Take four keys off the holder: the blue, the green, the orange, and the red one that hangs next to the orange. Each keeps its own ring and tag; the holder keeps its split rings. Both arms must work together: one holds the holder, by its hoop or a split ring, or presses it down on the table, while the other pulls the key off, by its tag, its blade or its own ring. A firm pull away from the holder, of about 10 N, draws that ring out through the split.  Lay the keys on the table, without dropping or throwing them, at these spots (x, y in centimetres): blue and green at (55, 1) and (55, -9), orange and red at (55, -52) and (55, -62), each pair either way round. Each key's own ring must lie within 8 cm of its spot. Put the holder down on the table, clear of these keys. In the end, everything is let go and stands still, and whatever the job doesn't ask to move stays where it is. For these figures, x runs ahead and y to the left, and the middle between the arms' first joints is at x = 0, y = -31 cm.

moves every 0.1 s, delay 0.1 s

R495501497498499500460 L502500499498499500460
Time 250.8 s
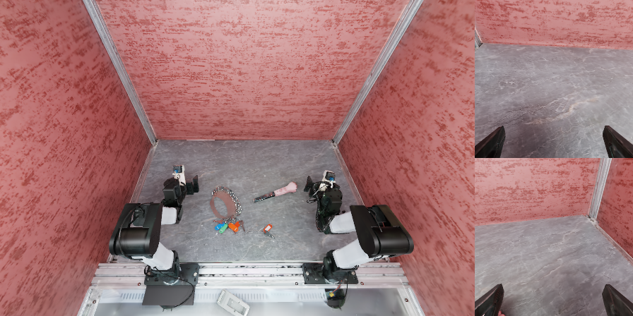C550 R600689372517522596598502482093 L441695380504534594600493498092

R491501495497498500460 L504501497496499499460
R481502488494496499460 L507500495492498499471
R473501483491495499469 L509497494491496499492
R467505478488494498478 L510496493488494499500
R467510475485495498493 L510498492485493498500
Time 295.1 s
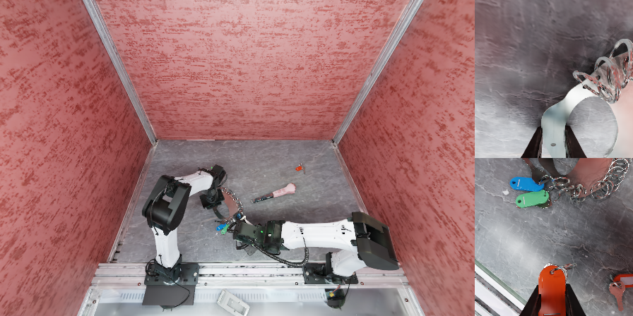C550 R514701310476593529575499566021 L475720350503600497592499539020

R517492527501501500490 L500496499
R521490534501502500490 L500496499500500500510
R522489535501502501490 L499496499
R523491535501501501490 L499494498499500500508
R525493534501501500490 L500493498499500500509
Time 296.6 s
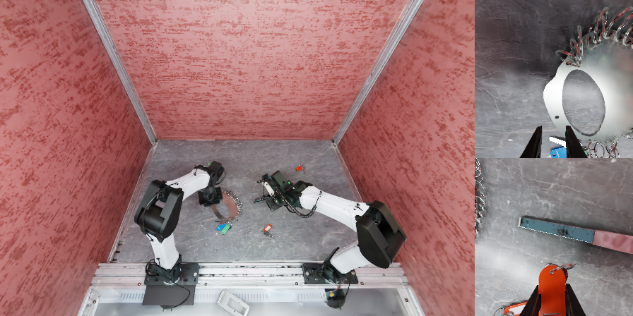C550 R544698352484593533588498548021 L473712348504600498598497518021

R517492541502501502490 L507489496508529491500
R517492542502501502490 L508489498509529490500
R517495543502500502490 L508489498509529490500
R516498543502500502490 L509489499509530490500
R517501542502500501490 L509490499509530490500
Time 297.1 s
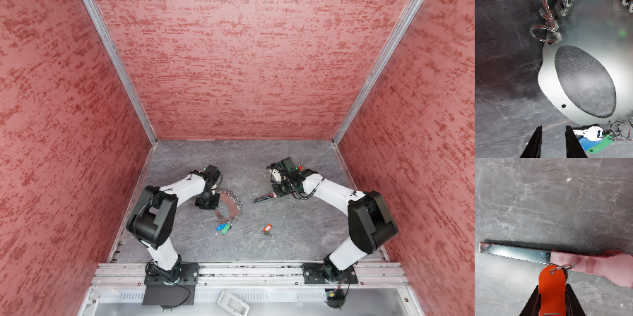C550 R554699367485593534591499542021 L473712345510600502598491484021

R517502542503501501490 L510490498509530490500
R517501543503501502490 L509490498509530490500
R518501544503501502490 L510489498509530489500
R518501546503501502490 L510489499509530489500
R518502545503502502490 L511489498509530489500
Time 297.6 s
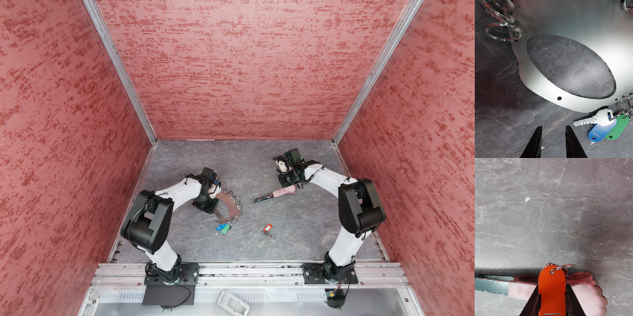C550 R563703381488593534593499538021 L472713343517598502587486452021

R518503544503502502490 L511489498510531489500
R519503543503502502490 L511489497510531489500
R517504543503501502490 L511488497510531488500
R515506542503501502490 L511488498509530488500
R508503530 L511488499508522490500
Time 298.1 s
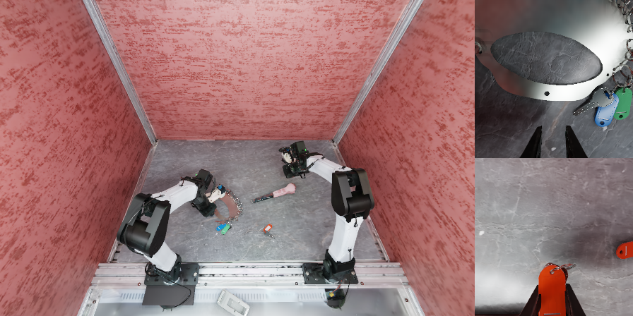C550 R571707396489593536595499532021 L473713340525597500564484425021

R503507525 L511489499507521490500
R499508522 L511489498507519491500
R498510525 L510489499507518491500
R499507521 L510489499506515491500
R499505518 L510489499506514491500
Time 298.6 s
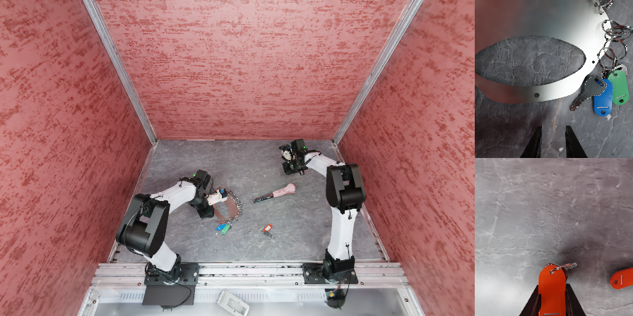C550 R572712402489593535595499532021 L473713339529596498546484412021

R498503516503500501490 L510488499505513491500
R498503516503500501490 L510489499505513492500
R498504515 L510488499505512492500
R498504515 L509489499504511492500
R498502514 L509489499504509492500
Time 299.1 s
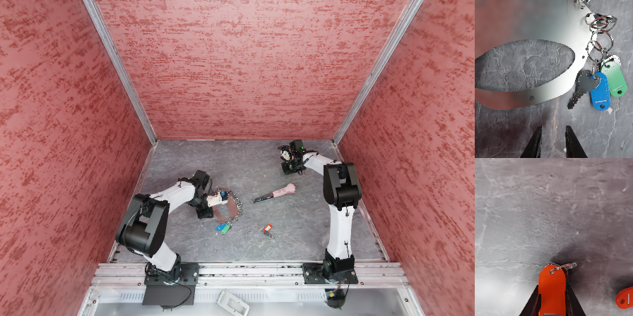C550 R572715405489593535595499532021 L473713339532595497533486407021

R498501513 L509489496504515491500
R498501511 L509490494505520490500
R498500511503500501522 L509490494504517491500
R498499510503500501522 L509490495503512492500
R499498509502500501519 L509491495501507493500
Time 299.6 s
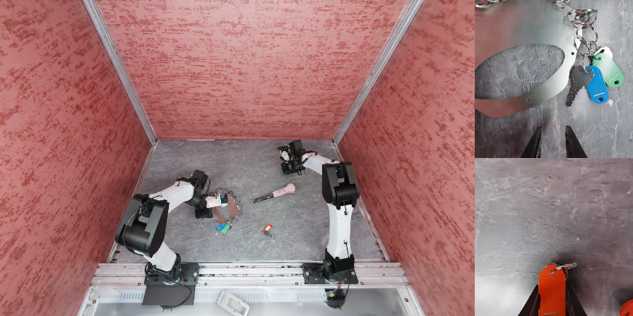C550 R572717406489593536595499532041 L473712338534594496517490402021

R499499508 L509491496500504494500
R499499507 L509491496500503494500
R499499507 L509491496499502494500
R499499506 L508492497500501495500
R499499504 L506493499500501496500
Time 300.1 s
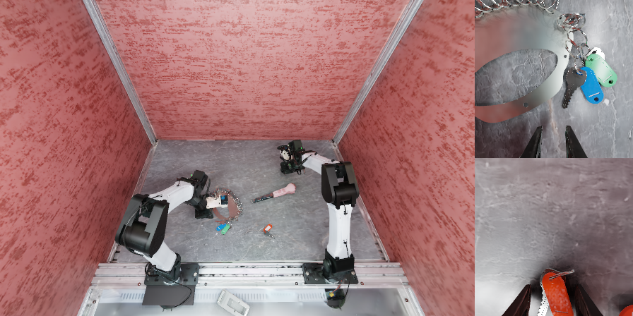C550 R571717407488592537595499532041 L474712337538593495514489402021

R499499502 L504494500
L502497501
L501498502
L500498503
L500498503
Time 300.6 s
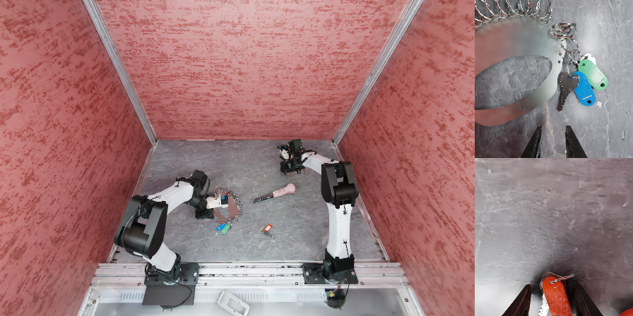C550 R571716408488592537595499533041 L475711337540592494513488402021

L500498503
L500499503
L500499502
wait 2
R502494497 L499500500501503500500
R502487495 L499500499502506499500
R501475489500499500540 L500501497503513498500
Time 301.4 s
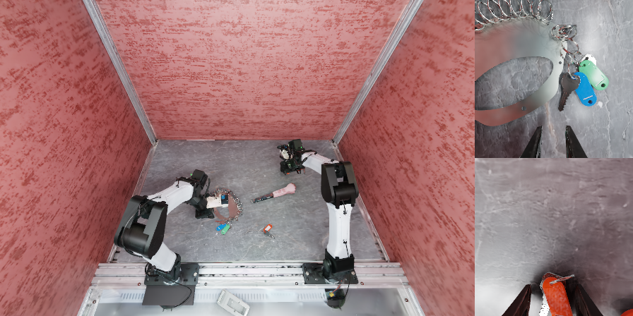C550 R571716408488592537595500533041 L475710337540592494511489401021

R499462484500499500540 L500501495504519497500
R488458480502497500533 L500501493505523495500
R478459477503495501512 L500502491505526495500
R467473472503493501507 L500504490504526495500
R459488468500492500500 L500505490503525495500
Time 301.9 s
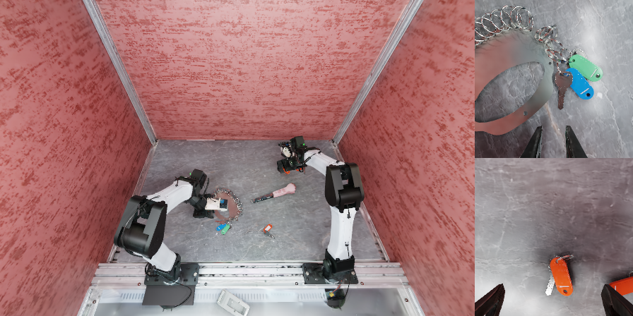C550 R568706404486591538594499535091 L476709336542590492484498401021

R456495468500492500500 L500505491501519496500
R458492472502493501500 L500505492499513497500
R460488475504494501500 L500505493498508498500
R461484478505494502500 L500505495497504499500
R460484480506494502500 L500505495497502499500
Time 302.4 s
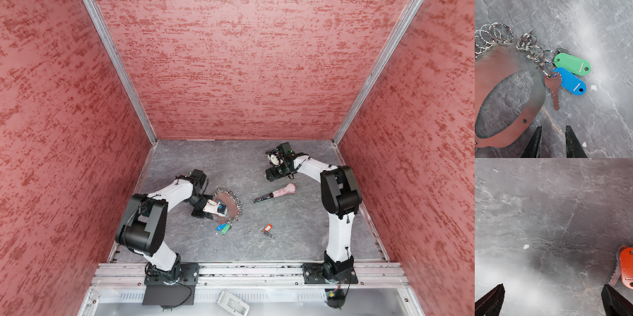C550 R551709392481593533588501547091 L476709335543590488467503406021

R461486479506495501500 L499505495496501500500
R462487477505495501500 L499505495496500500500
R462487477505495501500 L499504495496500500500
R462486478505495501500 L500502497
R463486478505495501500 L500501498
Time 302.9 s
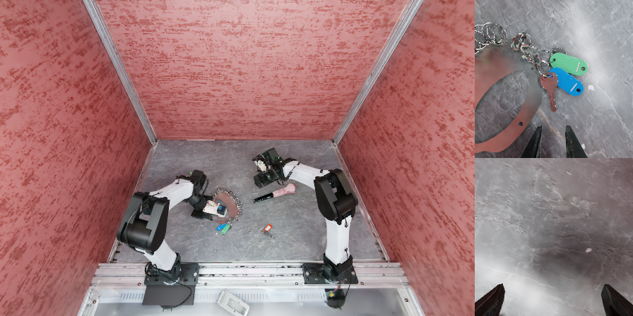C550 R534709384477592532583501556091 L475710334543589485467500406021

R463487478505495501500
R463487478505495502500
R462487479505495502500
R462487479505495502500
R461488480505495502500
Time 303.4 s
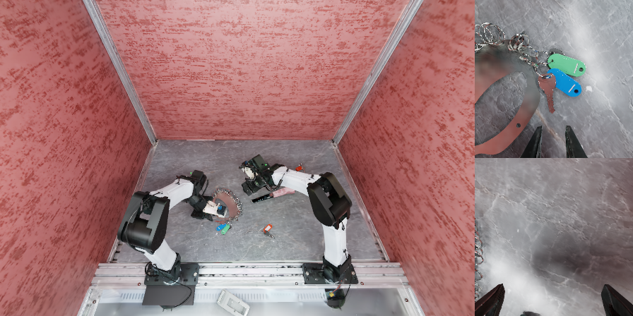C550 R519709374473592530577502564091 L476711334543589484467500406021

R460488481506495502500
R460488484506496502500
R463491486505497502500
R472495490504498502500
R479501492503500501500
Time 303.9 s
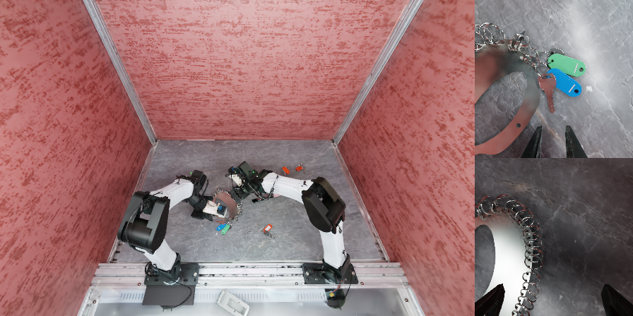C550 R504706366468590530570501571091 L476711334543589484467500406021

R483503494
R483502495503501500500
R483500495503501501500
R485498496503500501500
R489497498503501501500
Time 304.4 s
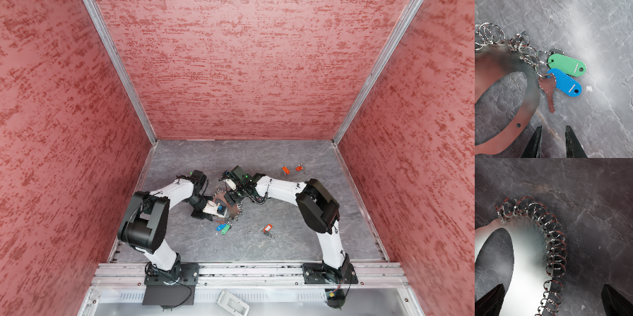C550 R499708362468590529570501572091 L476711334543589484467500406021

R490498499503501501500
R490499498503501501500
R489500497503501500500
R489500498503501501500
R491498499503501501500
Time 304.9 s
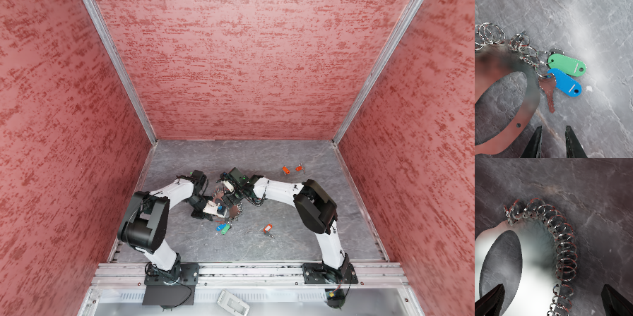C550 R496709361468590529570501572091 L476711334543589484467500406021

R494497501503502501500
R495496502503502501500
R495496502503501501500
R495497501503501500500
R496497501503501500500
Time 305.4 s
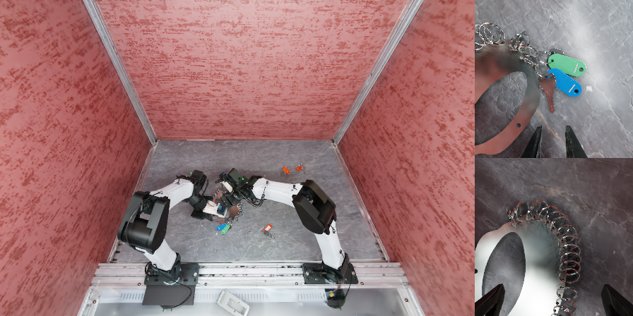C550 R496709361468590530570501571091 L476711334543589484467500406021

R496497501503501500500
R498498501
R499499501
hold
hold
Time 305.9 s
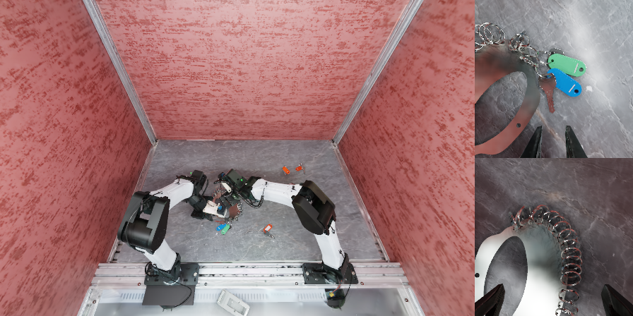C550 R495709362469589533571499571091 L476711334543589484467500406021

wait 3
R497505502500498500500 L500508498
R493510505500496500500 L501516496
R492516507500496500500 L501522496
R492519506500495500500 L500526495
R495513504500496500500 L501519497
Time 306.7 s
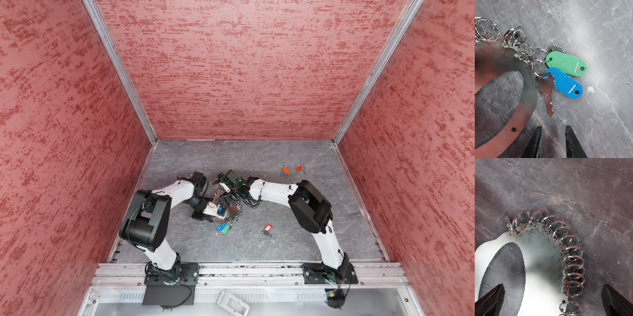C550 R493713363469589532570499571091 L475715333543589483467498406021

R496509503500496501500 L502514499
R496507503500496502500 L503511499
R496505502500496502500 L502510498
R498508501500497501500 L505508495
R500510500 L508506494
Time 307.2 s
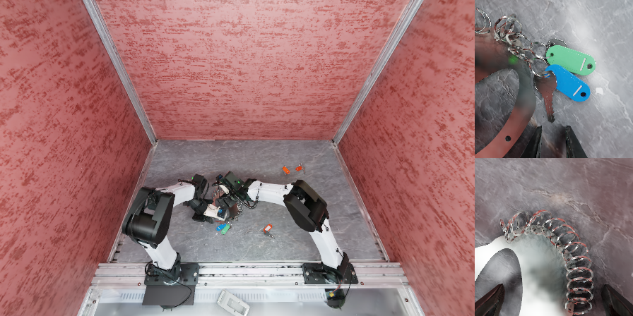C550 R492716363467589532569499572091 L476718334543589485467500406021

R501510499 L508505493
R502511499 L507506493
R503512498499498499500 L507507493
R504512497498498498500 L506508493
R505511497498498498500 L504510494
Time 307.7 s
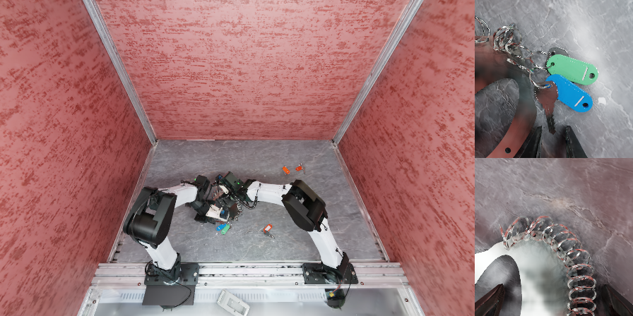C550 R491717364466588533569499572091 L478719333543589485466501406021

R505510496498498498500 L502509495
R505509496498498498500 L501507495
R505509496498498498500 L501506495
R505509496498498498500 L501506494
R505509496498498498500 L501506493
R505509496498498498500 L501506494
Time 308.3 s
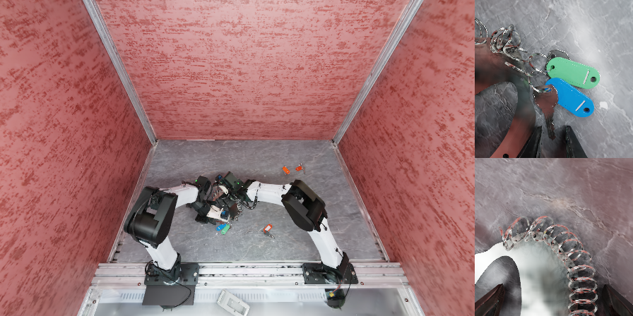C550 R490717364466588533568499573091 L479720333543589485467500406021

R506509496498498498500 L500506494
R506509497498499498500 L500506494
R507509496498500497500 L500506493
R507509496498500497500 L500506494
R507509496498500497500 L500506494
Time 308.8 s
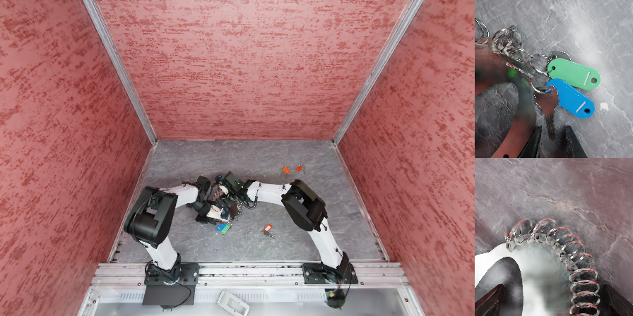C550 R490717364464587533567500574091 L479720333544589485467500406021

R507509496498500497460 L499506493499500501480
R508508496498500496460 L499506494499500501480
R508509496497501496460 L498506493499500502493
R508509495497501496460 L498506495499501502494
R508509495497501496460 L498506495499501502494
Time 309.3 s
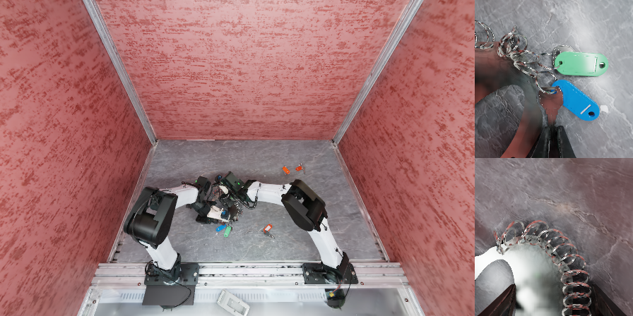C550 R490717365463587533567500574068 L479720333545588486468501405007

R508508495497501496460 L498506495499501502494
R508507495497501496490 L498502497
R507505496497501497490 L498499499
R506504496498501497490 L497497497499494502494
R506504496498500497490 L497496496500487502494
R506504496498500497490 L496495492500480502494
R506504496498501497490 L495494490500475502494
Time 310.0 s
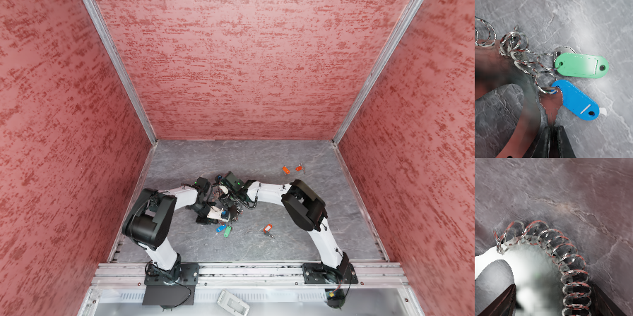C550 R490717365463587533567500574068 L479720331546588490477500403007

R506504496498500497490 L495493490500473502494
R506504496498500497490 L495494489499472502494
R506504496498500497490 L492494487498474501494
R506504496498500497490 L490494486498476501494
R506504496498500497490 L486493483497478501494
